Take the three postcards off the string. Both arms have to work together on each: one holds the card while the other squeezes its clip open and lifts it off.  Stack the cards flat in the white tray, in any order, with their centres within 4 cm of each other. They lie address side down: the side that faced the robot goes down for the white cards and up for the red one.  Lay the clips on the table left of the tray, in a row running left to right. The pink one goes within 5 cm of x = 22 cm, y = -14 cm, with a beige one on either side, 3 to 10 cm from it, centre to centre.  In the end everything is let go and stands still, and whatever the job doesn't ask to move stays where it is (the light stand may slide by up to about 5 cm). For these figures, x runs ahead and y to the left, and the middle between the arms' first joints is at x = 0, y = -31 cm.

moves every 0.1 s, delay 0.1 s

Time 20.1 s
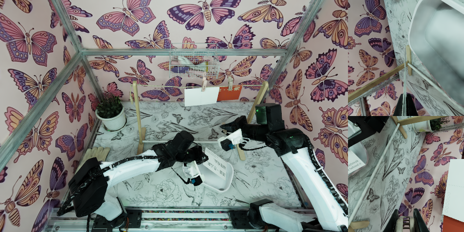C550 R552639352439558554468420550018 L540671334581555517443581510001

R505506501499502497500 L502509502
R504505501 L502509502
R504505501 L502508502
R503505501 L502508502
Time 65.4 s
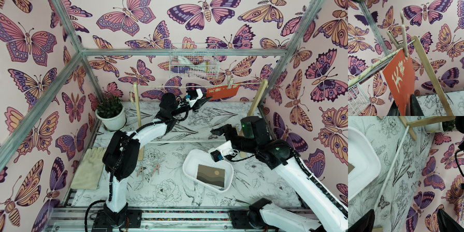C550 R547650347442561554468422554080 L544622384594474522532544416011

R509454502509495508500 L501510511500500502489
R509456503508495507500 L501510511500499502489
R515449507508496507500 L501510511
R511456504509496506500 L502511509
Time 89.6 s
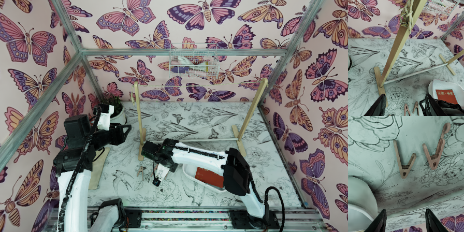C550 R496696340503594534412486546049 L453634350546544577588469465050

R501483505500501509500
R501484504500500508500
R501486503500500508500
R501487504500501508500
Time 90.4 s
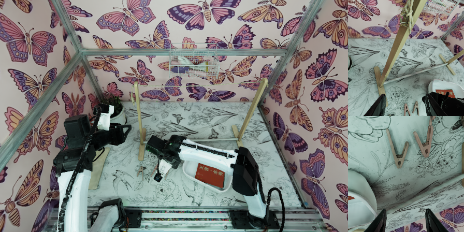C550 R497690343496593536415478548049 L453634350546544577588469465050

R500495500499499504500
R500495500499499504500
R500494501499499504500
R499495501
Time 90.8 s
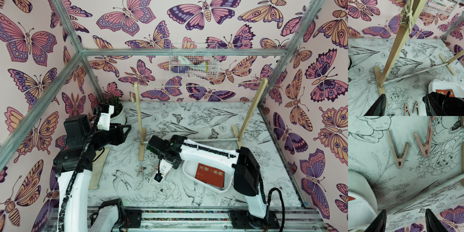C550 R497690343494593535416477548049 L453634350546544577588469465050

R499498501
hold
R500502499
R500502499
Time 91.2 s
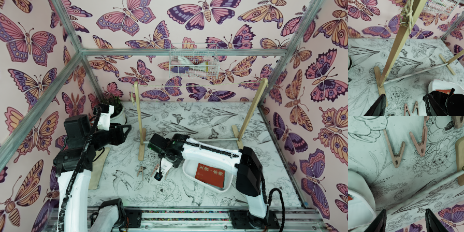C550 R497689343491593535416474548049 L453634350546544577588469465050

hold
hold
hold
hold
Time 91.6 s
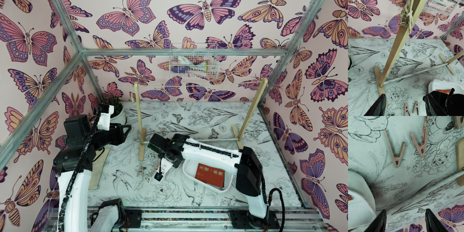C550 R497689343491593535416474548049 L453634350546544577588469465050

hold
hold
hold
hold
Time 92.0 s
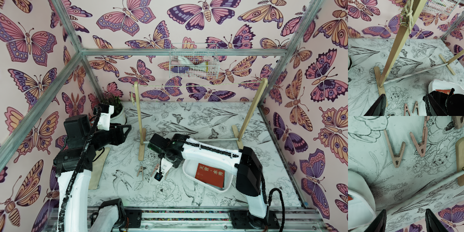C550 R497689343491593535416474548049 L453634350546544577588469465050

hold
hold
hold
hold
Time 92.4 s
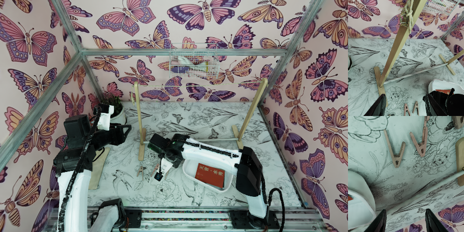C550 R497689343491593535416474548049 L453634350546544577588469465050

done
